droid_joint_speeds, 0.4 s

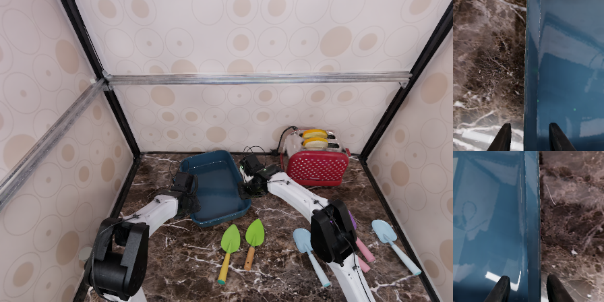R joints 39 140 123 -49 -2 19, 475 22 54, 32 26 -91, 29 -94 -17, 33. L joints -9 102 64 -26 -4 -32, 407 243 53, 43 -1 -90, 35 -92 18, 33. Camera -50 65 847, 70 4 -72, 3 -100 -2

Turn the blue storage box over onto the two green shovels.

[0.00, -0.01, -0.01, 0.01, 0.00, 0.00, 0.63, 0.00, 0.00, 0.00, 0.00, 0.00, 0.00, 0.62]
